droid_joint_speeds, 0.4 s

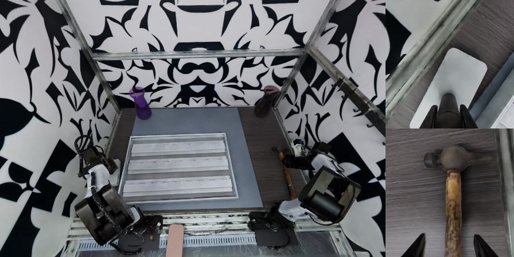R joints -41 84 48 -36 -20 -31, 267 -463 64, 44 5 -89, -10 -99 -10, 52. L joints 38 76 44 -28 -1 1, 249 497 78, 37 28 -88, 61 -80 0, 23. Camera -101 72 880, 60 -2 -80, -3 -100 0

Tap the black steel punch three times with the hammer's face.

[0.00, 0.00, 0.00, 0.00, 0.00, 0.00, 0.42, -0.46, -0.25, 0.07, -0.33, 0.07, 0.14, 0.90]
